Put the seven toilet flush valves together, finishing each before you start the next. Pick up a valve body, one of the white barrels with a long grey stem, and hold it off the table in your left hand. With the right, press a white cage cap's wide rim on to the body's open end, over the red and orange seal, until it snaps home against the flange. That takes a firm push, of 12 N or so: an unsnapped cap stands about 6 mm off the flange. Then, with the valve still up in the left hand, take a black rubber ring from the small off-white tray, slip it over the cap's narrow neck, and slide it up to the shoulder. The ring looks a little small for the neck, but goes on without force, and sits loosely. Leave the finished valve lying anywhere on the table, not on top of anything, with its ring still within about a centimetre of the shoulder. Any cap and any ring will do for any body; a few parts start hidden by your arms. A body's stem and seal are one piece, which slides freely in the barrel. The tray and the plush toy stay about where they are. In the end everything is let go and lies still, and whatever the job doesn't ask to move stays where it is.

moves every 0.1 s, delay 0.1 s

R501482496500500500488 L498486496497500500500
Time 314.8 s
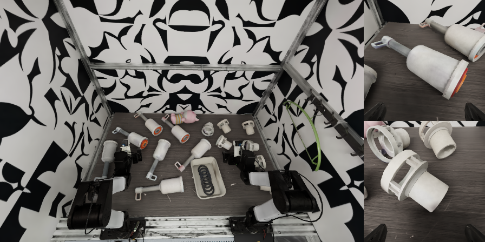C549 R587713373487552584599504512088 L435705370491539592599499510087

R501464492500500500488 L496471493494500499500
R501451492501496499494 L484463492489500499500
R500446496501492499500 L472464494485501499500
R500465498498491499500 L473487492482501499500
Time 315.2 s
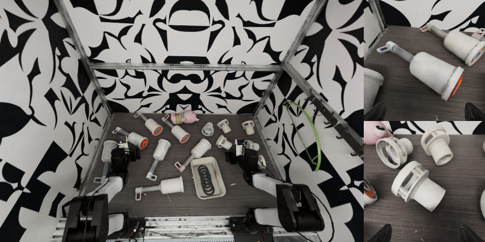C549 R587703371486551585599504514076 L433695369491541591599498511087

R500479497494487498500 L473509487476503498500
R498483497492482497500 L473515486473505497500
R497481499495482498500 L474509490478504497500
R497474504498480498500 L472507493480504497500
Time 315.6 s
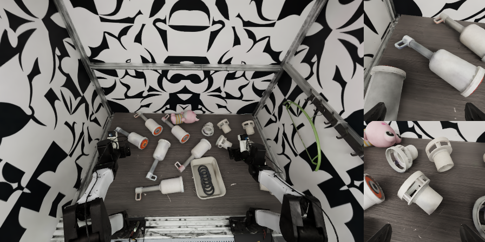C549 R589695371479555581597503523076 L420692368489558581599499514087

R496476505497477498500 L473511492479506497500
R496480505497479498500 L475511493481505497500
R497486510497478498500 L473512495481505497500
R496495511496476498500 L473515495480505497500
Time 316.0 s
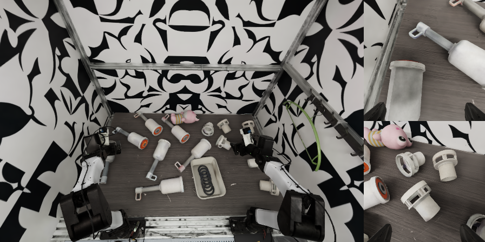C549 R590688374468556576592501539076 L409694367491572569599499513087

R498498511497480498500 L476514497483504497500
R498504511498478498500 L480522498483504497500
R497511510498475498500 L486528500482504497500
R498517512498472498500 L491522501486504498500
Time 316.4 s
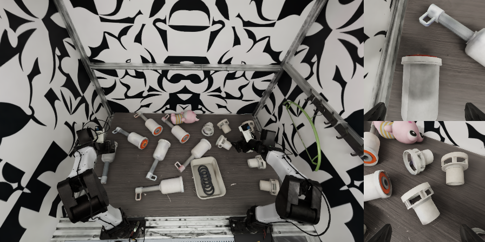C549 R591689379456561566584501555076 L401699368495583556599499511087

R497523510498471498500 L494512498491502499500
R494522504498472499500 L497502494496501500500
R493518501499474499500 L496496497
R493513499500477500500 L495495498
